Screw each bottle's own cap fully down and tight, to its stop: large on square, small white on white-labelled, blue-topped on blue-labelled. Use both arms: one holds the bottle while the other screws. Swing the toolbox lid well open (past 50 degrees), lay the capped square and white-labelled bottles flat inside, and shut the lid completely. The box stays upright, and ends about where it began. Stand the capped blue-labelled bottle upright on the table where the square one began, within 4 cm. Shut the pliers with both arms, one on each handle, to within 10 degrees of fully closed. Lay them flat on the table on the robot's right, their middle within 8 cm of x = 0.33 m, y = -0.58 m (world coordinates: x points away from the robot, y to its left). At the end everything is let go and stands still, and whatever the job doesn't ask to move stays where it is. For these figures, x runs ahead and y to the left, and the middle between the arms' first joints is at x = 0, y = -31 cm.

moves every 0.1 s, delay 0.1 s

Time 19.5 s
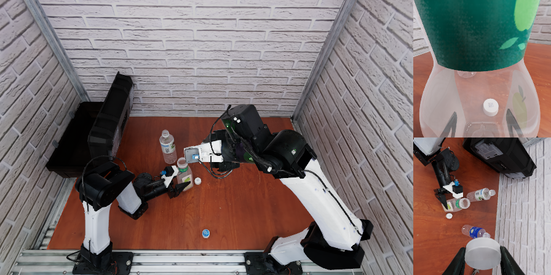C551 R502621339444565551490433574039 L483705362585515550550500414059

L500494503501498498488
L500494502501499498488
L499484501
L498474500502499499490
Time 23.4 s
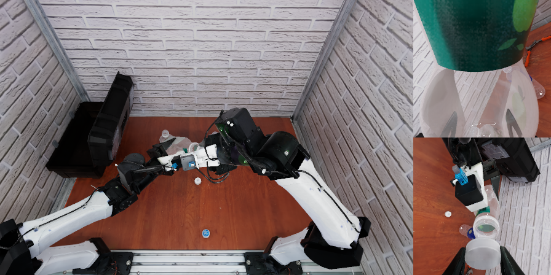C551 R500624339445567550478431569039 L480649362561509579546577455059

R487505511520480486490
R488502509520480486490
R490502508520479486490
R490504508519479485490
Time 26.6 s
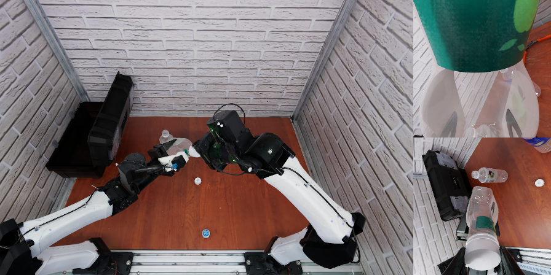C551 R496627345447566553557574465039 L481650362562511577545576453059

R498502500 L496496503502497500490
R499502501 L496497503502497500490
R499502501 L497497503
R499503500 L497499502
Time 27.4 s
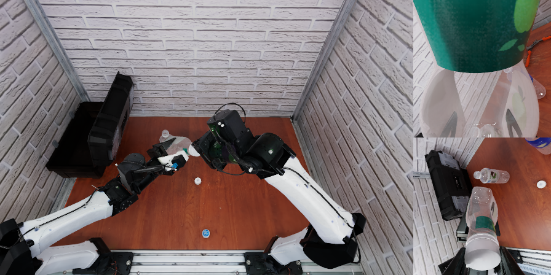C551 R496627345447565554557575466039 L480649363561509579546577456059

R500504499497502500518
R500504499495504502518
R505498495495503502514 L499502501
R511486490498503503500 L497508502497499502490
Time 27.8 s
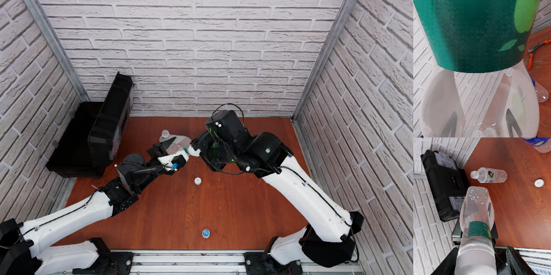C551 R495629346448567552557573463056 L481647362561506579547578458059

R520476481503496499500 L486509501494497499490
R527468475507490495500 L475510499492495497490
R525475479509485493489 L461512497489492494490
R522488483509483491489 L450519498485489492490
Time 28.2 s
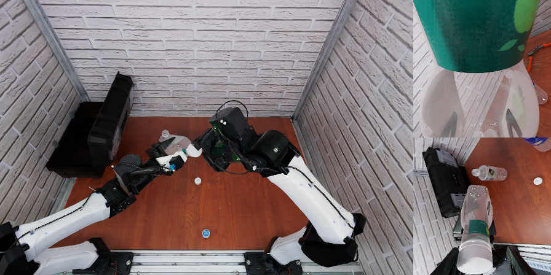C551 R498622342445566551561573469052 L477644360562503579550576458059

R517501488507483491493 L452524498484490492490
R508501493507482493500 L458534496481492494490
R504501495508481495500 L460541495479493495490
R502500497508481496500 L461543495478494496490
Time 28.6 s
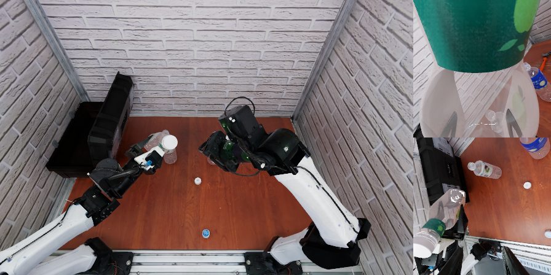C551 R502625340446571545571567479046 L462640359553499585564566461059

R500501498508481496500 L460542493478495495490
R498500499509480497500 L461542493477496494490
R497502500509480497500 L463543493477496494490
R496505501508480496500 L464544492476497493490
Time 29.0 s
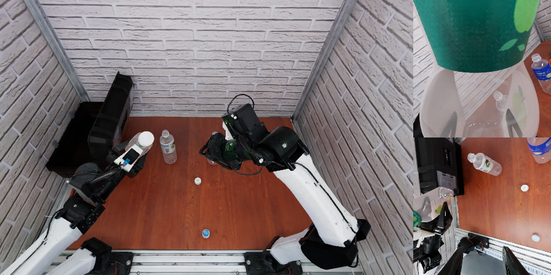C551 R503629340444573538578562496046 L445640357544501590575555463059

R495504502508480496500 L465545492475497492490
R494504502508480497500 L466545491475498491490
R495505502508480497500 L467544490475499490490
R496505502508480497500 L467541490476499489490
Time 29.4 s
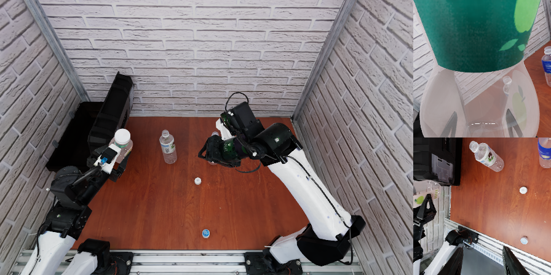C551 R502634342442576530581557512046 L430642355535506593583544466059

R496505502508481496500 L470538490477500488490
R496506502507480496500 L471532489478501486490
R496506501507480496500 L471526487480501485490
R497504501507481497500 L473523488481501484490
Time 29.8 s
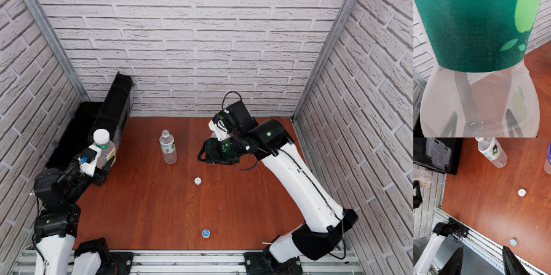C551 R501639343443579522581551528046 L415646353527515595590533470059

R497502501508480497500 L474525491480501483490
R497501502509479497500 L474527493479501482490
R497499502509481498500 L476526493481501483490
R496500503509480498500 L475526495481501483490
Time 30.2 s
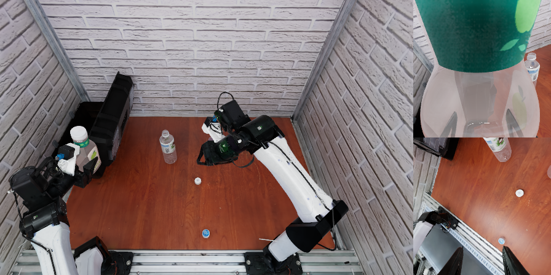C551 R500643344445582515579545542046 L403648353522522595594521473059

R496500502509479498500 L474525497481500482490
R497498503508481499500 L480522498483500484490
R497501503508480498500 L480523502481499483490
R497503503508478497500 L479525505479498483490
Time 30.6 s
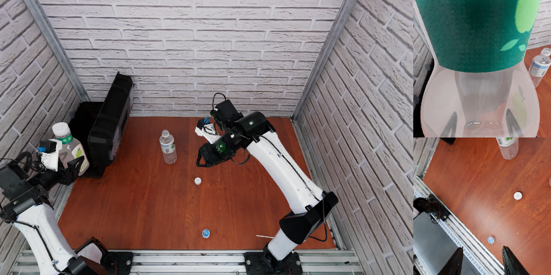C551 R500648345448585508572539557046 L391651354520533592597507476059

R497500502508482498500 L484520504483498486490
R497503503507481498500 L483524509480496486490
R497504503508479497500 L484528514477495486490
R497501503507483498500 L487524512480496487490
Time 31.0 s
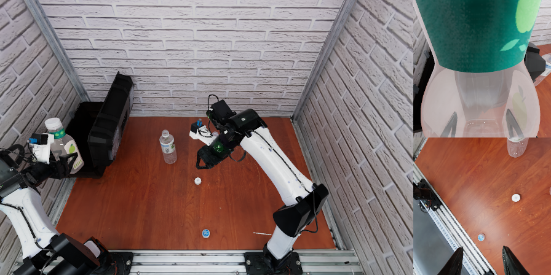C551 R499653347452588502561532573046 L382652360520544587598496480059

R497504504507482497500 L489528516478495487490
R498506504508480496500 L491531518475494487490
R499503505508483497500 L494527517477496488490
R499507506508482496500 L492532518476495489490
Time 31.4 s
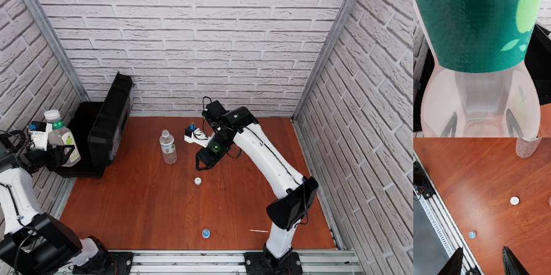C551 R498657348456590496549527583046 L376654370519555581598489484059

R499509506508481495500 L492537517473494490490
R499506506508483496500 L495535515475495491490
R498509506508482495500 L496540515474495494490
R497511506508480495500 L497546513473495496490
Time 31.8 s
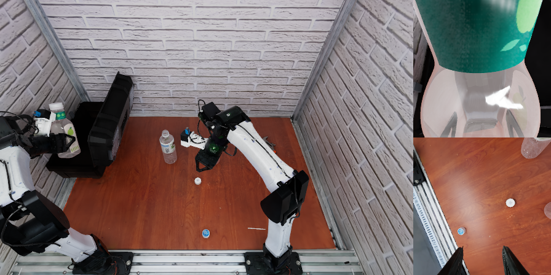C551 R498663351462592494537521591046 L372659380516567572599486490059

R497508505507482496500 L498542510475496496490
R497512506507481495500 L498547510475497499490
R497514507508479494500 L499551508474497502490
R497511505507482495500 L501546504476498502490
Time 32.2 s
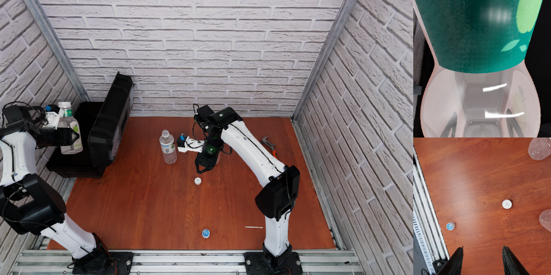C551 R498669353469595491521516596046 L369666389511578562599490495059

R496515507508480495500 L502551504475498503490
R496518510508479495500 L500555501473498504490
R496515509507482496500 L500549497476498503490
R495524511507481494500 L502555493473499501490
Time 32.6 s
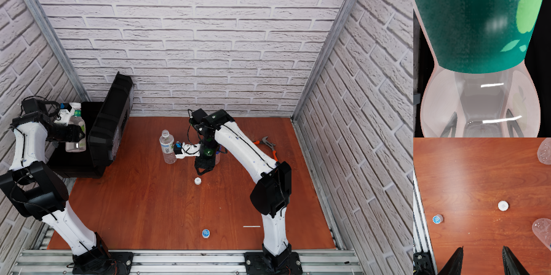C551 R497675355476597491506511599046 L369674396504585552600498495059

R495530512507479494500 L503559488471498500490
R496525510506483495500 L502550487474498499490
R496529511506482494500 L506556481472498498490
R495531513507480494500 L507558476469498497490
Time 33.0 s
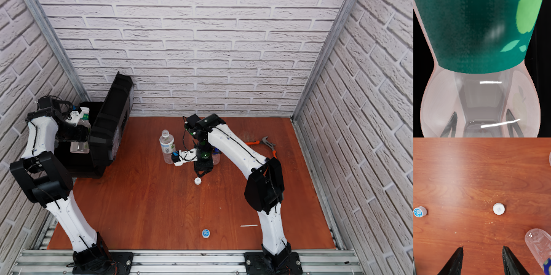C551 R497685358484598491488507599046 L368686400499593537600502496059

R495526511506482495500 L506550477472499496490
R495529511506482494500 L507553475471499496490
R496527512506482494500 L509551471471499495490
R496526511506483494500 L509548472471498495490
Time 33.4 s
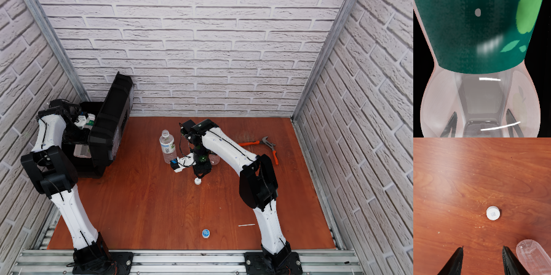C551 R496695362492599493472504596046 L367697401497597523600504496059

R496519508504487496500 L510540472475499495490
R497516506504489497500 L511536470476499495490
R497512506504490497500 L511531468477499495490
R497512504503490497500 L510529471479499495490
